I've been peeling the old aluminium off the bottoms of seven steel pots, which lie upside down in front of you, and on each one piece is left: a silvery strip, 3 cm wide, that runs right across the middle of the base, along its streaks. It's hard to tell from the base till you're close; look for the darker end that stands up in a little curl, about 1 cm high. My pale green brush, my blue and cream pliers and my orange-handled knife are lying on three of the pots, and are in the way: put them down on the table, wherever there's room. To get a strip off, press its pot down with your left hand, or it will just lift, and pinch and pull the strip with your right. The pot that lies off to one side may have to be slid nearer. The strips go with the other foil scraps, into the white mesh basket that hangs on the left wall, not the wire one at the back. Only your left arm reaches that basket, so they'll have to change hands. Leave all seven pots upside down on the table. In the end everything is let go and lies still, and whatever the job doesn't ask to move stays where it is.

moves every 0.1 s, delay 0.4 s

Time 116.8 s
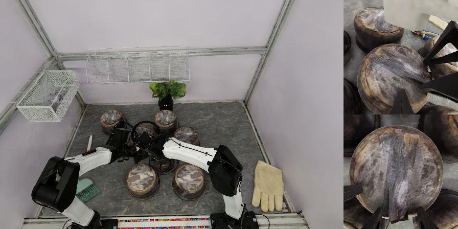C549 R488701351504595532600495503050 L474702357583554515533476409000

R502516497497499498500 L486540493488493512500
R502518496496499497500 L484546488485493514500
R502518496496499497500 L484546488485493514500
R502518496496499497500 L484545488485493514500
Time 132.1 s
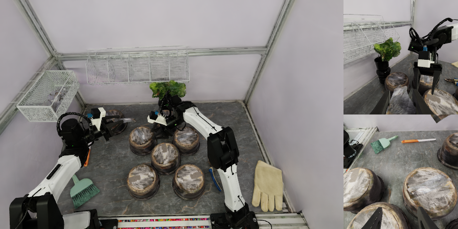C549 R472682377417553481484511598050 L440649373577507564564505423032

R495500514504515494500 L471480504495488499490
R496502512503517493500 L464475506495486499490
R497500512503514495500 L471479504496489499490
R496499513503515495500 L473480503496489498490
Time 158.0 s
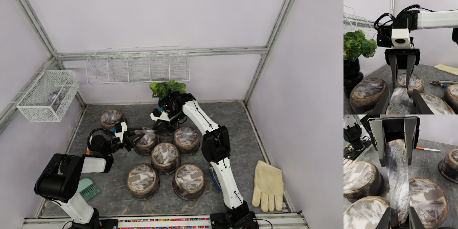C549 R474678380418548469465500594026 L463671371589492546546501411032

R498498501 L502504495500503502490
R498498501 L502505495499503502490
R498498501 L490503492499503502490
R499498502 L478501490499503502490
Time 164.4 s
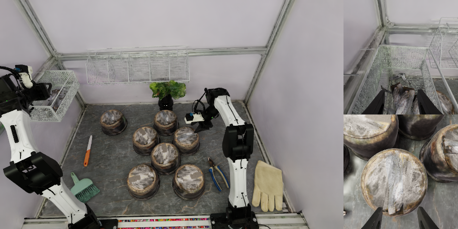C549 R525692393444583493472489595050 L353628406495536593600500506046

L500502500
L500502500
hold
hold
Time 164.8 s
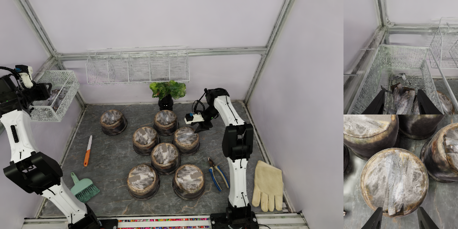C549 R525693393444583493472490596050 L353628406495536593600500506046

hold
L507483496502501499500
L514466493504501499500
L527466486502501498500
L536475480500500496500
L544493476495500494500
L533499480495499495500
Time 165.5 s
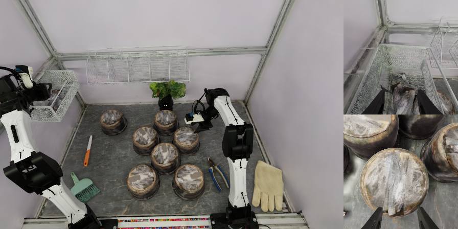C549 R525693393444583493472490596050 L353627406495536593600499506046

L529499479495498496500
L529503479494497495500
L535507476492497494500
L529503480494498495500
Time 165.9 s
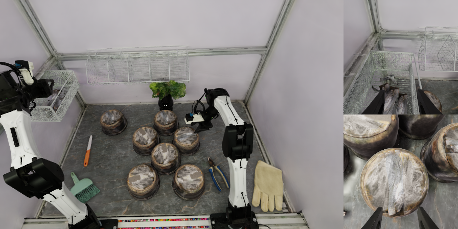C549 R525693393444583493472490596050 L364620402497535594600497504046

L530502480495498496500
L530505479494497495500
L535510477492497494500
L527507483494497496500
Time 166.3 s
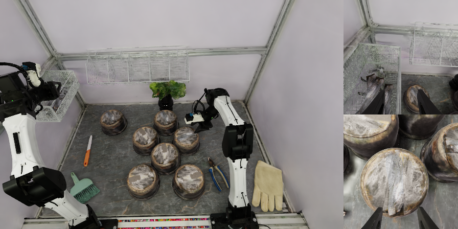C549 R525693393444583493472490596050 L374620397499539592600494504046

L526510485494497496460
L527515486494496496460
L533521486492496495476
L538522488493497494500
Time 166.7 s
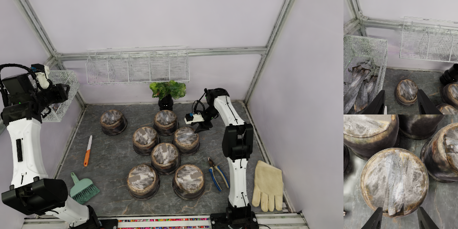C549 R525693393444583492472490596050 L387620391502543590599490503046

L535521490494496495500
L532522491494495495500
L519514495497494497500
L519512496498494497500
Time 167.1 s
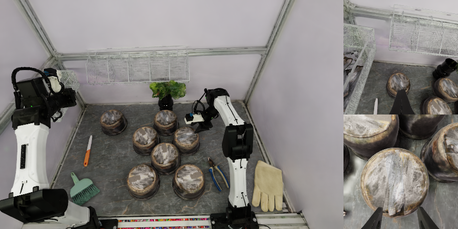C549 R525693393444583492472490596050 L397625388503547588599487503000

L522511496498494497500
L528514495498495496500
L522509496499496497500
L520510496499495497500
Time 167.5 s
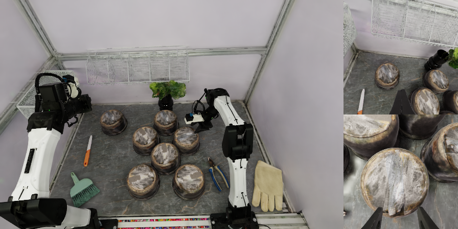C549 R525693393444583492472490596050 L410634386506554584598482504000

L522510497499494497500
L528514496498494496500
L522510497498496497500
L519510497498495496500
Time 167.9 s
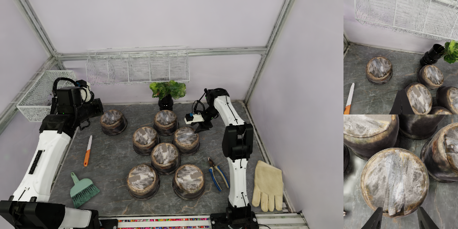C549 R525693393444583492472490596050 L420640385508558581598479505000

L522513498498494496500
L529520498497494496500
L524516498497496497500
L521517500497495497500
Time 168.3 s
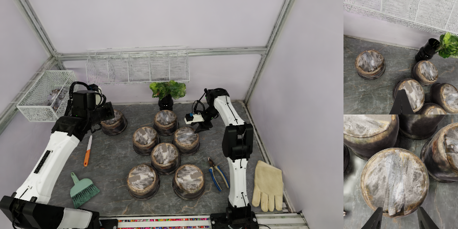C549 R525693393444583492472490596050 L430644383510560579597477506000

L523520502496494497500
L529526502495494497500
L524522501496496498500
L522522501496495498500
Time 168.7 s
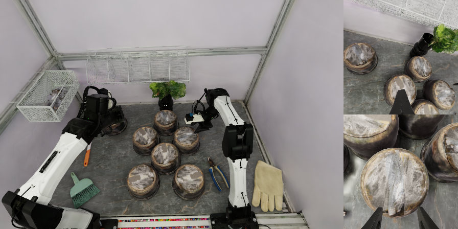C549 R525693393444583492472490596050 L440649381512562578596473507000

L523521501496495497500
L530524501495495497500
L524522501496496498500
L523523501496495498500
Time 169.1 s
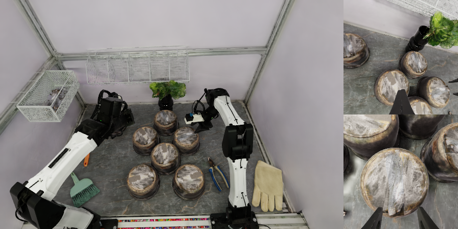C549 R525693393444583492472490596050 L450655381514565575595470509000

L524522501496495498500
L531524500495495497500
L525521500496496499500
L524518501497496498500
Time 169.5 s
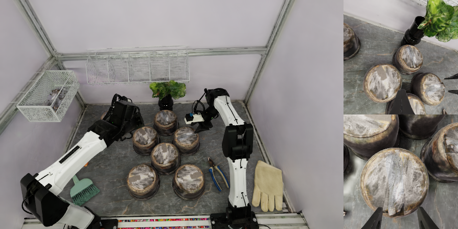C549 R525693393444583493472490596050 L460661380516568572594466511000

L525515502498495497500
L532517502497495496500
L526514502498496497500
L527513503498496497500
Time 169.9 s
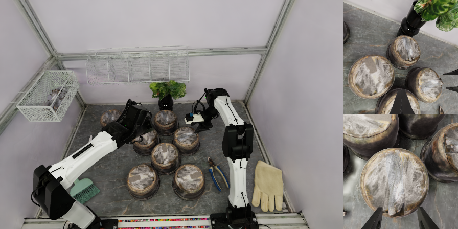C549 R525693393444583493472490596050 L470669378517571568593465514000

L527511503498495497500
L534515503498495496500
L527513502498496498500
L526515501497496498500
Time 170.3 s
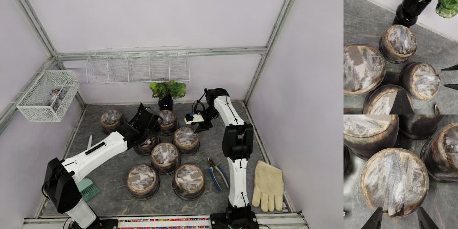C549 R525693393444583492472490596050 L479676377519574565591462516000

L527514503497496497500
L533517502497496497500
L526516500498497498500
L527518500497497498500
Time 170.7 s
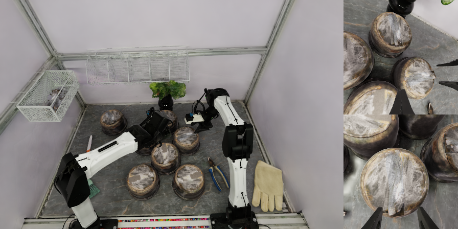C549 R525693393444583492472490596050 L490681376521575562590460518000

L529517501497496498500
L534517502497496497500
L528517500497497498500
L522517499497497499500
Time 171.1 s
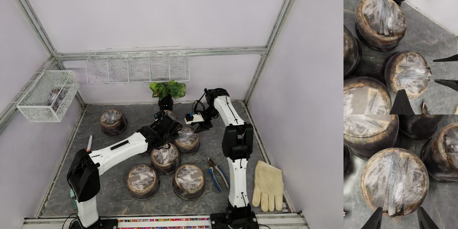C549 R525693393444583492472490596050 L498686376523577560588457520000

L517513501497497499500
L518511502498497499500
L516512500498498500500
L514513498
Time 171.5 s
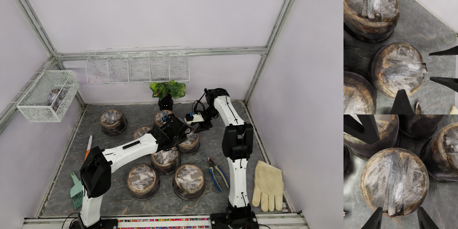C549 R525693393444583492472490596050 L509692375526578557586455523000

L511512498498499501500
L509510499
L508508500498499501500
L509508500
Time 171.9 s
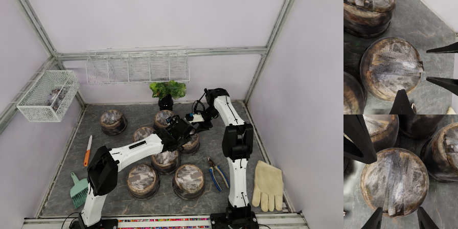C549 R525693393444583492472490596050 L514694376527578556585453525000

L510509500498499501500
L507510498498499502500
L503510498498499502500
L501509498498499503500
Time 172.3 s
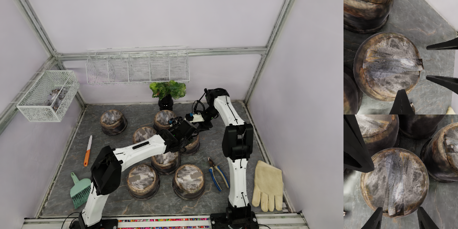C549 R525693393444583492472490596050 L517695376528578556584452525000

L500508499498499503500
L500508499498500503500
L499508499498500503500
L499508498498500503500
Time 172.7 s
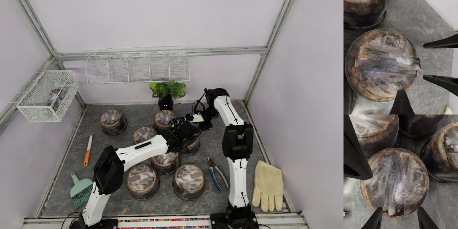C549 R525693393444583492472490596050 L518696376529578556583451526000

L498506498498500503500
L499503499
hold
hold
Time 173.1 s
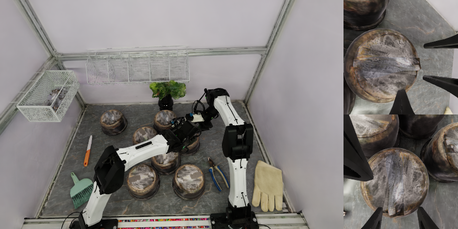C549 R525693393444583492472490596050 L519697376528578555583452526000

hold
hold
R503510498500501500500 L503502502501500500504
R506520496500502500500 L505504503
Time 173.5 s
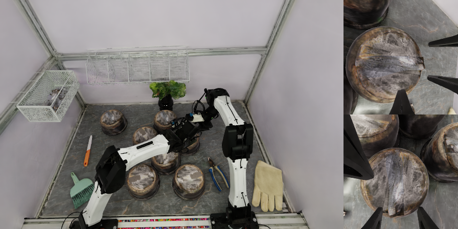C549 R525693393444583492472490596050 L518698376526580554584454527000

R505519497 L505508503
R503506503505501500500 L503509502
R501499507508500499500 L502509502
R502502507507500498500 L501509503
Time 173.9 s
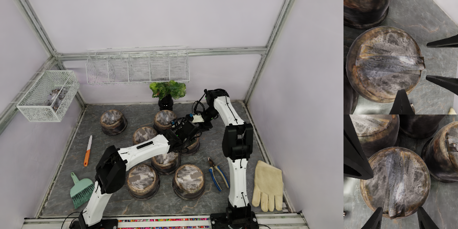C549 R525696392445583491472492596050 L519698376526580554585454527000

R502505506506500498500 L499515500500500500500
R502509506504500497500 L496522498499501502500
R503511505503500496500 L492530495496501505500
R504513504502499495500 L490535492494501507500
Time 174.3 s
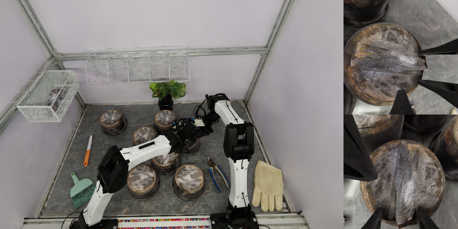C549 R526701390443581490474494596050 L520700376527580554585454527000

R505515504502499494500 L489536491493501508500
R505517503502499493500 L486542488491501510500
R505517503502499493500 L486542488491501510500
R504517504502499494500 L486541488491501510500
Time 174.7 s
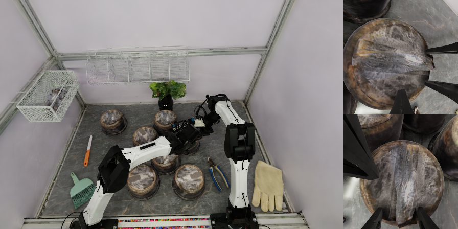C549 R527701390442581491475493597050 L519704375525581553585455527000

R504517504501499494494 L486541488491501510500
R504516504501499494494 L486541488491501510500
R504516504502499494487 L486541488491501510500
R504516505502499494487 L486541489491501510500
R504516503501498494487 L486541488491501510500
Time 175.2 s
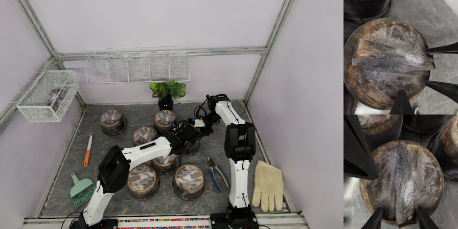C549 R527701390442581491475493597048 L519704375525581553585455527000

R505516500500498493487 L486541488491501510500
R506516499499498493487 L486541488491501510500
R507516498499498492487 L486541488491501510500
R506515497498499492487 L486542488491502510500
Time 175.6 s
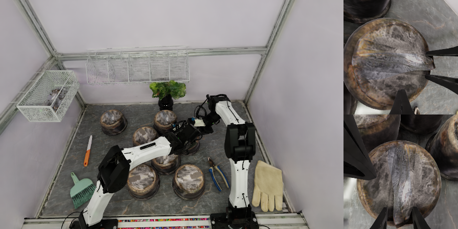C549 R526700391441580493476491597032 L519704375525581553585455527000

R506515498498499492494 L486541488491502510500
R506515498498499492494 L486542488491502510500
R504506499500499495494 L486542488491502510500
R501496501502499497504 L486541488491502510500
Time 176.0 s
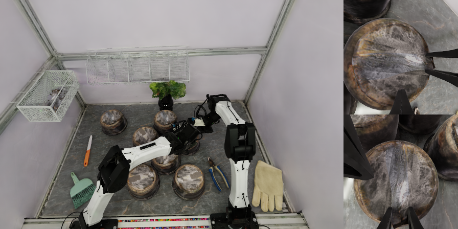C549 R526700392440580494476489596024 L519704375525581553585455527000

R501496501502499497500 L486541488491502510500
R499491501503499498500 L486542488491502510500
R498486502503499500500 L486541488491502510500
R498481502504499500500 L486542488491502510500
R497477502504499500500 L486542488491502510500
R497476502504499501500 L486541488491501510500
R498474502504500501500 L486541488491502510500
R498472502503500502500 L486541489491501510500
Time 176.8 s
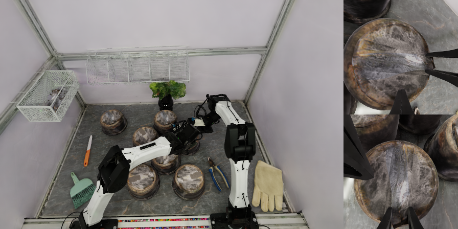C549 R526700392441580494475489596024 L519704375525581553585455527000

R498469501503500502500 L486541488491502510500
R499468500502500501500 L486541488491501510500
R500467500501500500500 L486541488491501510500
R500468501 L485541488491501510500
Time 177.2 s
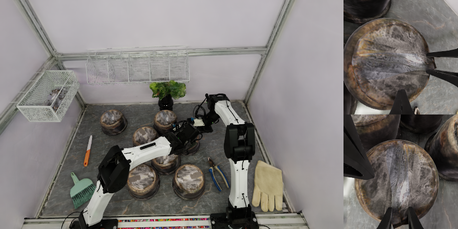C549 R526700392444582494474490596024 L519704375525581553585455527000

R498470501503500502500 L484541488491501510500
R497473501504500504500 L483541488491501511500
R496474501504500504500 L483541488491501511500
R495474501504500504500 L483540488491501511500
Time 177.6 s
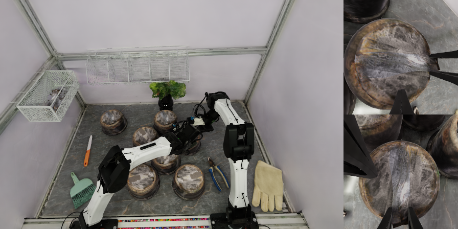C549 R527698391447584491473494596023 L520703375526580554585454527000

R495474501504501505500 L483540488491501511500
R495476502504501505500 L482540488491501511500
R496480503504500504500 L482541487491501511500
R496481503504500504500 L482541487490501511500
